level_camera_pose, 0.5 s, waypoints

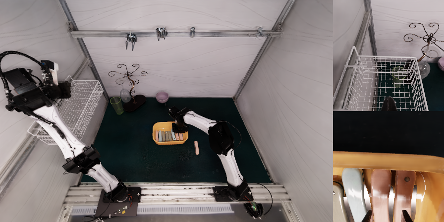R 88 842 504, -4 99 12, 100 3 6, 31. L -449 400 488, 0 40 92, 100 -1 1, 0. Camera 879, 0 77 64, 100 0 0
R522710376496599512600503506031 L388600372500540592600499501000

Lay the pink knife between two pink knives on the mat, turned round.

R520714377493598516600506508031
